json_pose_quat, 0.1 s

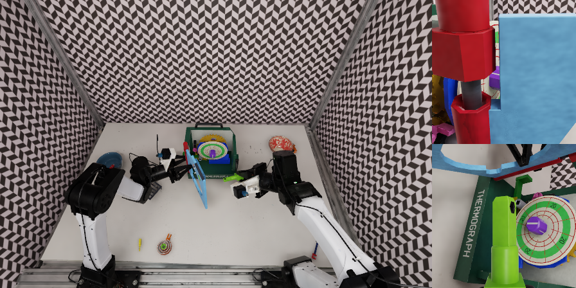R 290 -139 211, 49 69 -53, 61 16 77, 19. L 401 62 137, 41 -91 1, -91 -41 1, 42. Camera -109 -52 870, 64 0 -77, 0 -100 0
{"right": {"position": [0.290, -0.139, 0.211], "rotation": [0.048, 0.433, 0.759, 0.483], "gripper": 0.019}, "left": {"position": [0.401, 0.062, 0.137], "rotation": [0.387, 0.594, -0.379, 0.595], "gripper": 0.042}}

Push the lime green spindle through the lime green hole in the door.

{"right": {"position": [0.307, -0.123, 0.229], "rotation": [0.072, 0.384, 0.764, 0.513], "gripper": 0.000}, "left": {"rotation": [0.387, 0.593, -0.380, 0.595], "gripper": 0.000}}
